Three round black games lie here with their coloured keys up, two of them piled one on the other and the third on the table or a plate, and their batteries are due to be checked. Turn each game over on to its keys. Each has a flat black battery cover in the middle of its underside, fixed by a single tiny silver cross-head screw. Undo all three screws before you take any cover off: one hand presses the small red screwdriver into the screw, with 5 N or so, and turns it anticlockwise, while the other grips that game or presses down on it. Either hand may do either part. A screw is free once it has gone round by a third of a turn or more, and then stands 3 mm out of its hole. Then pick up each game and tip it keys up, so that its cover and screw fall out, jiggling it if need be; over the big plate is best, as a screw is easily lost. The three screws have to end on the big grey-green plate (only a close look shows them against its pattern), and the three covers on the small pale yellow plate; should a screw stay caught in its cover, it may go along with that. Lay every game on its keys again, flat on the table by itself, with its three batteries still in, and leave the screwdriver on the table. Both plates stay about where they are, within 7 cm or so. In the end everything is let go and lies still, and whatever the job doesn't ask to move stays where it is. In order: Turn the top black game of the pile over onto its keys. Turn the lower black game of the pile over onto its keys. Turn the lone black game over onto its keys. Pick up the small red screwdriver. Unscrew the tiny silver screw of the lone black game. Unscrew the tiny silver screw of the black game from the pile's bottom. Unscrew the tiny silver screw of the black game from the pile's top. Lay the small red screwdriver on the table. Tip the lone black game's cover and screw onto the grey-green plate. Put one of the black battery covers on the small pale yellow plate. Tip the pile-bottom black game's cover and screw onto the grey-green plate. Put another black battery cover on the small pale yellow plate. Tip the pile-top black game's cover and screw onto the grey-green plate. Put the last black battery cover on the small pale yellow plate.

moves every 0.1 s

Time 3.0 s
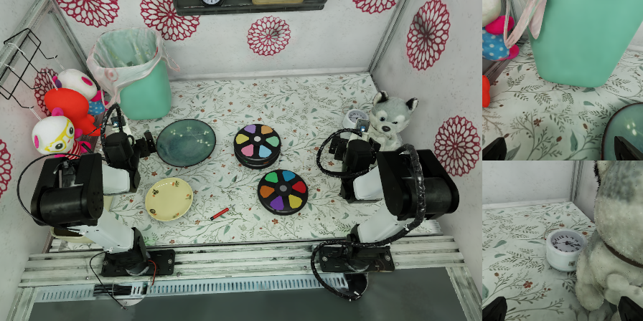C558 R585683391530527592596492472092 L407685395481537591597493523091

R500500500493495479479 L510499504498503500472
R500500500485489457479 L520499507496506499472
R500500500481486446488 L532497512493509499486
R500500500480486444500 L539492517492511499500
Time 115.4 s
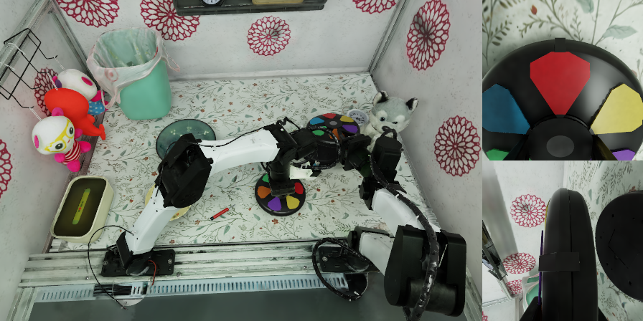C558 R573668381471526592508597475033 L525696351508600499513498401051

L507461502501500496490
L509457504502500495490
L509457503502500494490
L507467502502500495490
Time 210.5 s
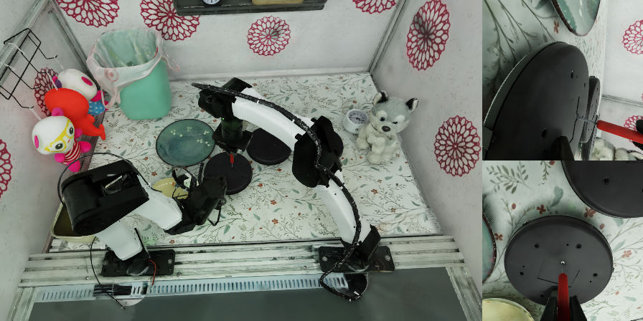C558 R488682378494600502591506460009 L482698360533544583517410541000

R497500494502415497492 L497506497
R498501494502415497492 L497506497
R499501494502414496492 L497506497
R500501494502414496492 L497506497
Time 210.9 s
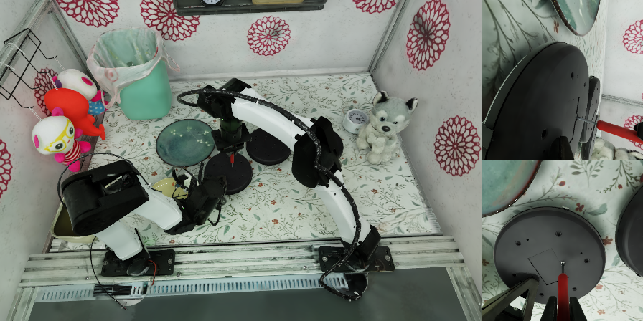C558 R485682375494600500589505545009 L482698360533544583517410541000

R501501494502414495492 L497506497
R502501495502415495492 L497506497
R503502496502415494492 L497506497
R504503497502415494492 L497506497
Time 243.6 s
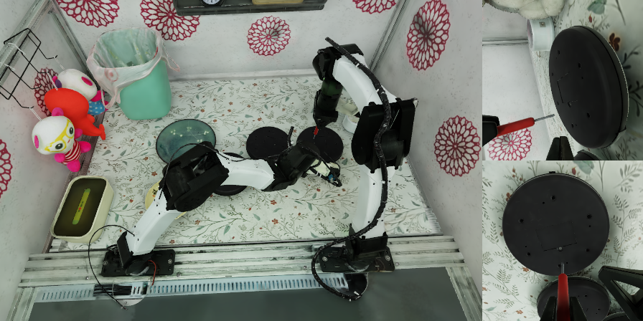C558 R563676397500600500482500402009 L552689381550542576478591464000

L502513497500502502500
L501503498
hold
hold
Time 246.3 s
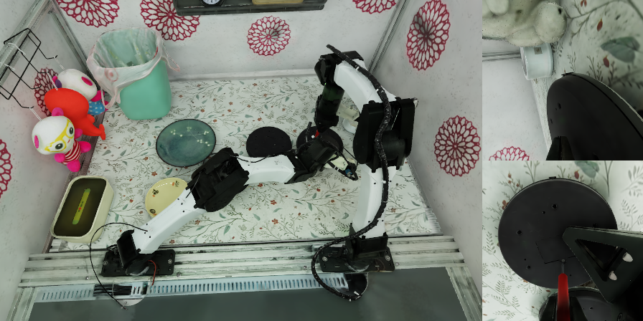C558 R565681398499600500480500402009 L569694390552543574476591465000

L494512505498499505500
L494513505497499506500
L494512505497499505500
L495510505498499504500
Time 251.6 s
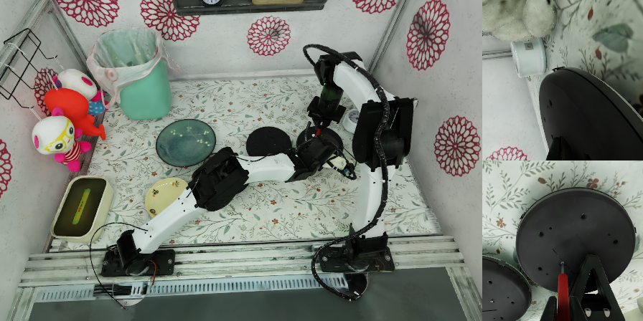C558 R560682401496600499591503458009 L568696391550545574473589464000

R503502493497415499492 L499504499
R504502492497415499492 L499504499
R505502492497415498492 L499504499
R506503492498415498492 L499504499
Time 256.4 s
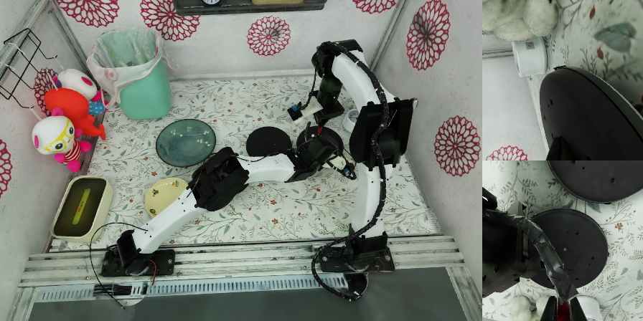C558 R558674391502600493474507596009 L568696391550544574474590464000

R501502501500549498492 L508480503504501491500
R501502501500541498492 L509478503504501490500
R501502501500533499492 L510476503504501490500
R502502501500537499492 L511473503505501489500
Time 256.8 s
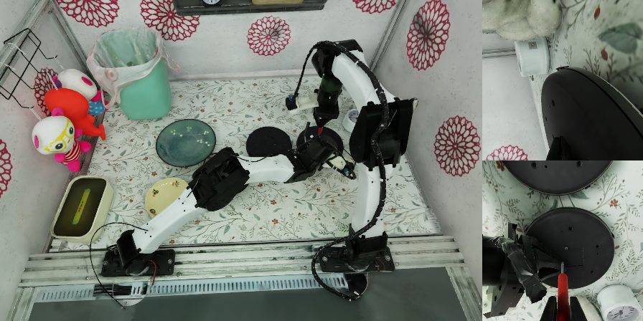C558 R556674392501600493508507599009 L568696392551542575476591465000

R501502501500543498492 L511471503505501489500
R501502500500548498492 L512468503505501488500
R501502500500541499492 L512467503505501488500
R501502501500552498492 L511467503505501489500
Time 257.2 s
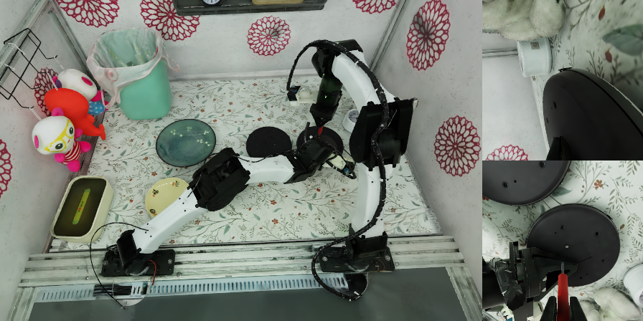C558 R555674393500600493550506586009 L569696392552541575478591466000

R501502500500564498492 L511467502505501489500
R500502500500576498492 L511467502505501489500
R501502501500582498492 L511467502505501490500
R501502500500561498492 L510467502504501490500
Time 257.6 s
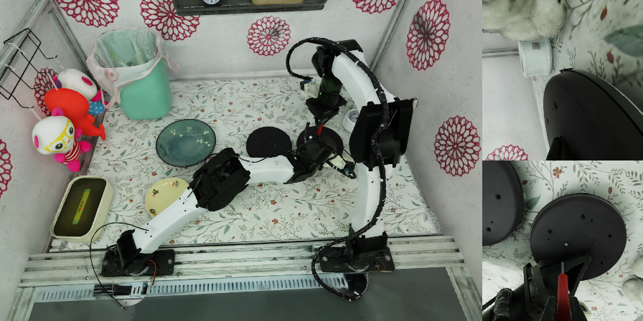C558 R555674396498600494589504545009 L569696393552540576478592466000

R501502500500539499492 L510468501504501490500
R501502500500521499492 L510469501504501490500
R501502501500511499492 L509469501504501491500
R500502500500506499492 L508472501504501492500
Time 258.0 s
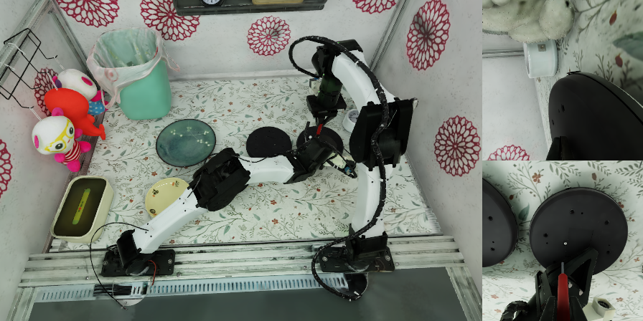C558 R556674397498600494599503515009 L570695393553538576481593467000

R501502500500504499492 L507475501503500493500
R501502501 L505479500502500495500
R501502501 L503484500501500497500
L501490499
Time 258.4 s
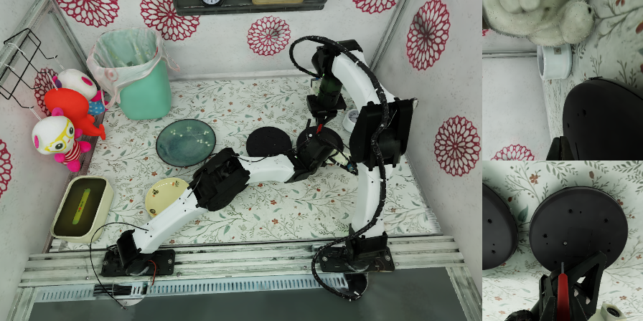C558 R556674397498600494599503512009 L571691393555534576485594469000

L500492499
L500493499
L500493499
L500493499
L500493499
L500495499
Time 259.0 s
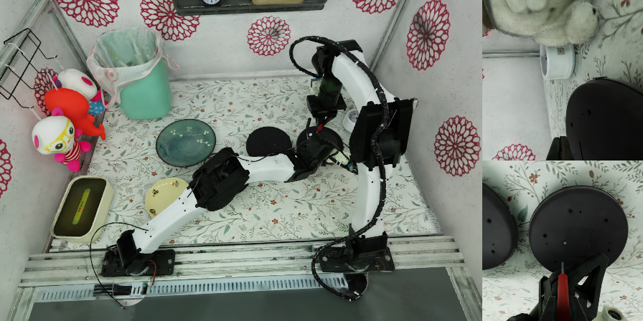C558 R556674397498600494599503512009 L571689393555533576486594470000

L500498499
hold
L500504499
L500503499
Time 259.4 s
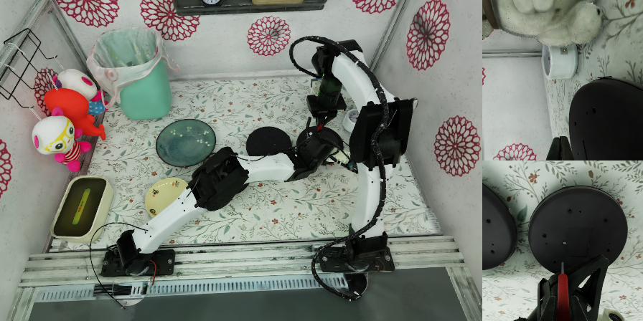C558 R556674397498600494599503512009 L571689393555533576486594469000

L500502499
hold
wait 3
R500494498503500501492 L498491501500500500540
R501487496507500502492 L497481501500500500540
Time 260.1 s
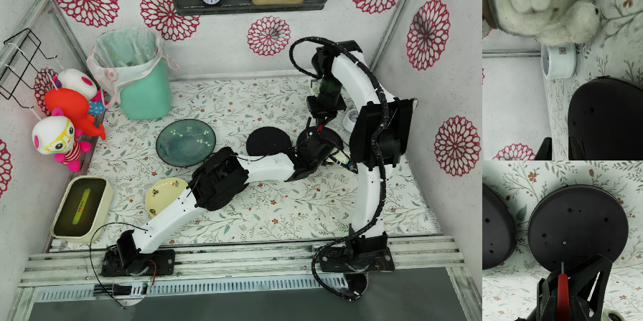C558 R556675397498600493599503512009 L571689393555534576485594469026

R496483500512498502492 L483478503496498499540
R490476507518497504492 L469476505494496498516
R487474509519496504492 L461481508492494497508
R483484515519495504492 L454486514491492497500
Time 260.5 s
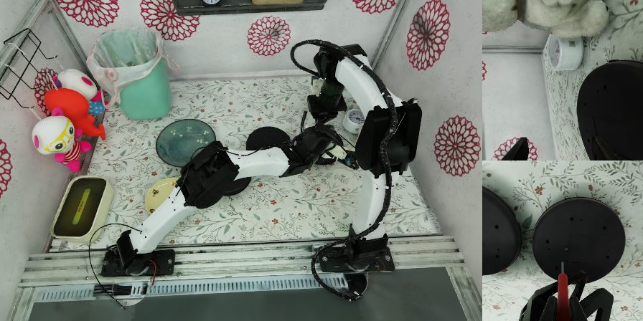C558 R555672398496600507599503514009 L565681391555538575487592463054

R478493519518494504492 L451494518490491497500
R476499521517494504492 L446498519489490498500
R482496516513496503492 L458497518492491498500
R484494518514496503492 L458493518492490496500
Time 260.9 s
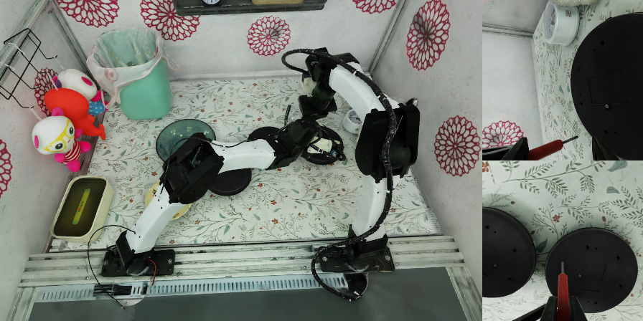C558 R548675404492598520598504520009 L553680393551546573490587453054

R491490511510498502492 L470493515496492496500
R494490504507499502492 L477496513498494498500
R497488500505499501492 L486496512500495498500
R498488497503499501492 L489498511501496499500
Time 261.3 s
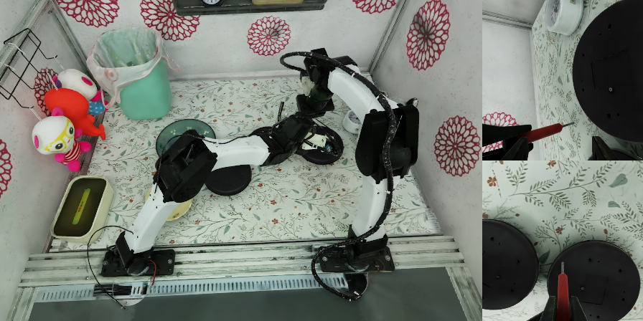C558 R547675406491596525598504521009 L548679395549548573492586449054

R498488496 L490498510501496499500
R498488496 L490497510501496499500
R498489496 L491497509501496499500
R498492497 L494498506501497499500
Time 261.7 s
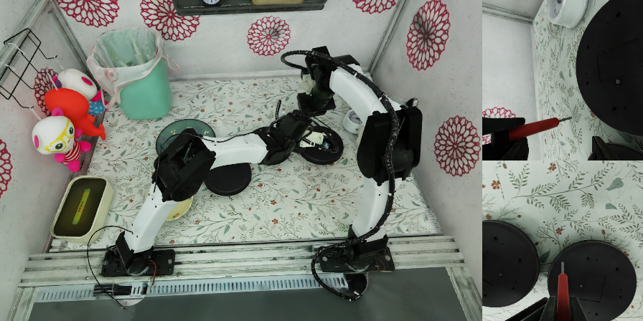C558 R547672406491596527598503521009 L546679397547547574494586449054

R498497497 L498499502
R498501498
R499502499 L502499499
L503499499
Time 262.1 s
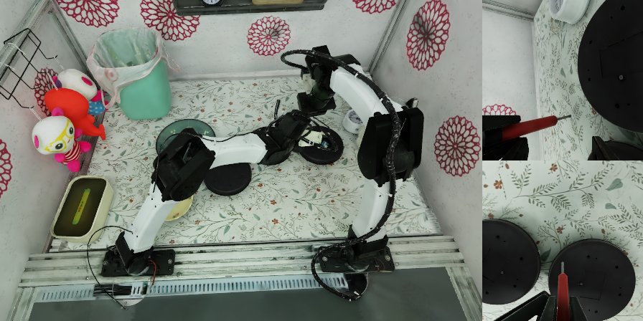C558 R547672405491596527598503522009 L545679397546547575495586449054

L503498499
L503498499
L503498499
L503498499
L502498499
L502498499
L502499499
L502499499
L502498500
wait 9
R501500508 L497499491
R502499515 L494499482
R503499524501500500492 L488499472
R505499531504501500492 L484501463
R506498535511502501492 L475508464496500502500
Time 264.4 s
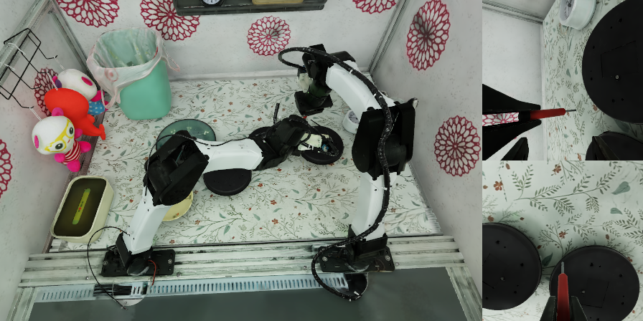C558 R546674409490597524597504523009 L543674390548542577499588452054

R508498538517503502492 L467516469493498503500
R508499540520503503492 L456522479489496504500
R507498540522503503492 L450523487486494504500
R505490542524502503492 L446524492484493503500
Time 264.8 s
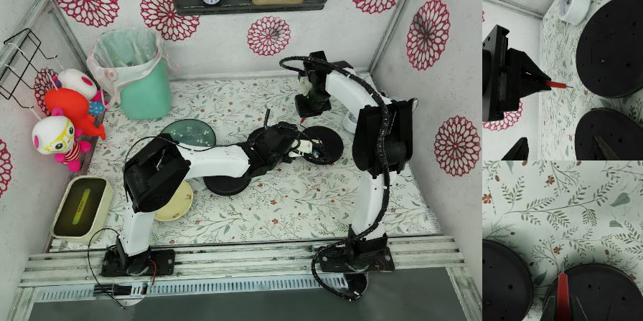C558 R547681413489595530597504523009 L534671384547544577505586448054

R504482538523502503492 L456527495485494505500
R504477539524502503492 L456532492483495506500
R505475540525503503492 L454537487481495506500
R506477541526503503492 L445540485479494507500
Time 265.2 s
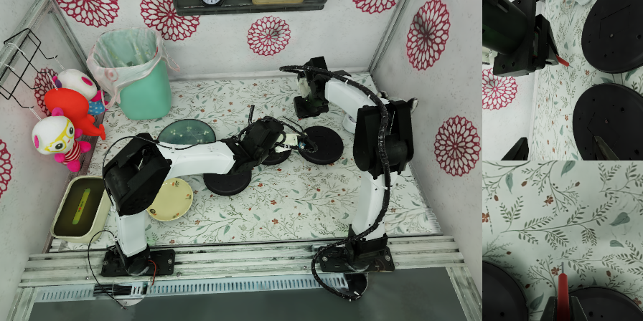C558 R547684418487591539597504523009 L524670385543547577512581443054

R507475536523503503492 L453536486481495507500
R507475537523503503492 L454533485481495506500
R507473539525504503492 L452536481480495505500
R507476540526504503492 L444540479478493506500
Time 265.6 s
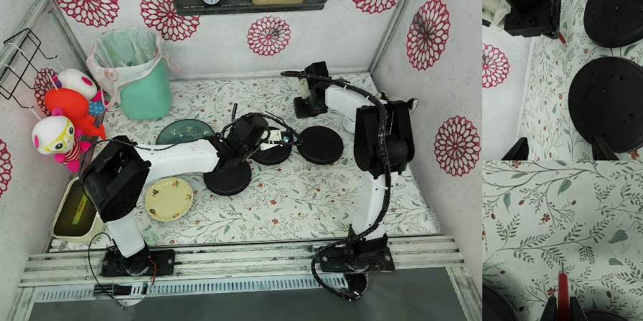C558 R547687423485585550597503523009 L510670385538554575521574436054

R507474536523503502492 L454538481480495506500
R508473538524504502492 L456536479480494505500
R508474540525504503492 L453538476478493505500
R509480540525504503492 L445539473477492505500
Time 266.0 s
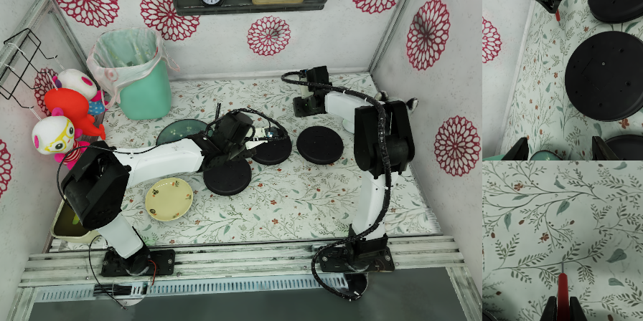C558 R547687427484579559597503523009 L501670383534559573528568432054

R509484541525504503492 L442537472476490504500
R509487542525504502492 L442537469476489504500
R509491540524504502492 L447539468476490504500
R509493535521504502492 L446541466475489504500
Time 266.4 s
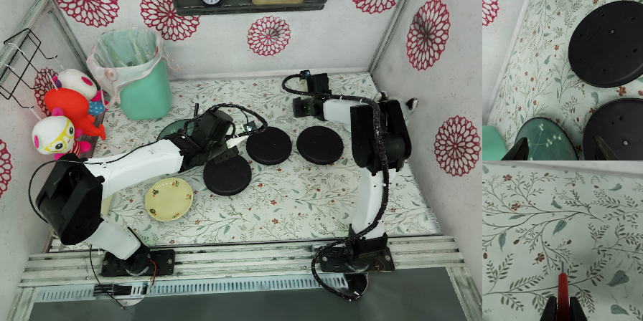C558 R547691433482569570597502523009 L485670380528566570542557429054

R510493532519504502492 L445541465474488504500
R510490529518504501492 L449540465475489504500
R509493525515504501492 L449538463475488503500
R509496521513504501492 L448539461474487502500
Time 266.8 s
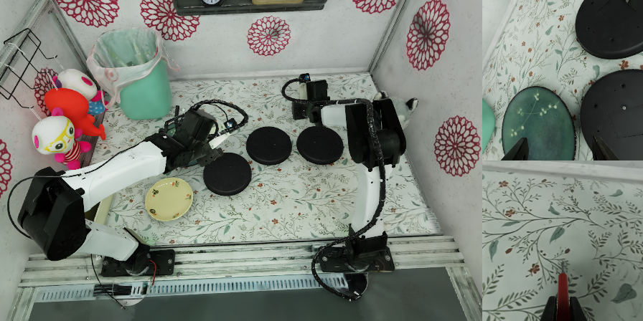C558 R547694437481564575597501523009 L472670376521573565555546430054

R509496519512504500492 L453538462475489503500
R510500516510504500492 L453538460475488502500
R510504514508504500492 L453538457474486501500
R511505512506504500492 L459538459475488502500
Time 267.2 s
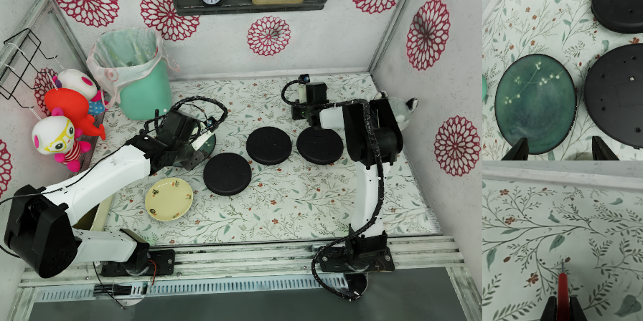C558 R547695439481559578597501523009 L460671372516578561568536436054

R511504510505504499492 L458536457475487501500
R511503507503505499492 L457536455474485500500
R512503506503505499492 L463536458476488501500
R512503506503505499492 L463535455476487500500
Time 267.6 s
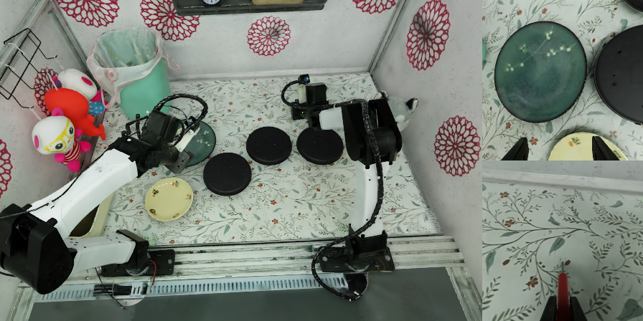C558 R546695439481558579597501523009 L450672368511582556579527445054

R512503506503505499492 L462535452474485499500
R511503506502504499492 L457535448473481498500
R509502504501503499492 L457533446473479497500
R506502502 L461534444473479496500
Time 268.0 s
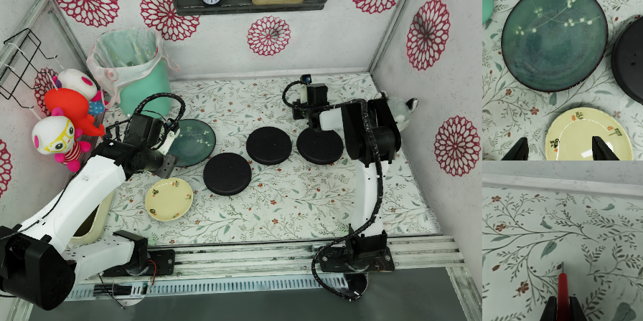C558 R548695441483556581598500521009 L440672362506586551589519458054

R503502500 L464533444473479495500
L477532451476486497500
L481531453476486496500
L482531454477487496500
